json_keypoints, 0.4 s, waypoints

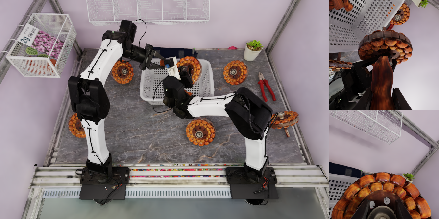R 401 -36 229, 93 -36 -1, -31 -83 46, 31. L 397 56 264, -2 -89 -45, 62 -36 70, 24. Camera -189 42 872, 51 1 -86, 0 -100 -2
{"right": {"points": [289.0, 6.5, 230.7, 409.0, -15.1, 217.2, 393.3, -57.2, 240.7]}, "left": {"points": [399.4, 163.2, 317.9, 411.0, 47.8, 280.0, 383.6, 63.8, 248.9]}}

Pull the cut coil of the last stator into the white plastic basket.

{"right": {"points": [272.4, -17.0, 238.2, 390.9, -38.4, 237.8, 385.9, -56.7, 244.4]}, "left": {"points": [403.0, 179.1, 311.9, 409.1, 64.9, 270.7, 384.7, 79.5, 244.8]}}
